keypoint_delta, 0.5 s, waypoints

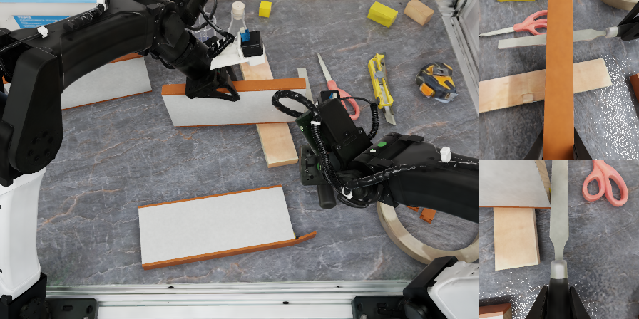R 155 663 385, -4 82 58, 100 0 6, 20. L -1 618 502, 63 78 1, -1 2 -100, 22. Camera 727, 2 87 50, 100 -2 0

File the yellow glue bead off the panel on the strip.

R491511525506488513465489513 L496521496486508511485512467
